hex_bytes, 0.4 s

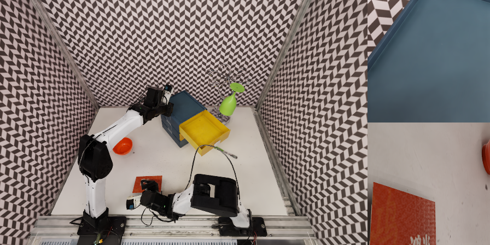R -204 825 278, -63 48 61, -3 -80 60, 49. L -79 635 642, 39 57 72, 88 0 -48, 5. Camera 870, -1 77 64, 100 1 0

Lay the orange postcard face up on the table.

8017FC800800800800780800800800800800800F31
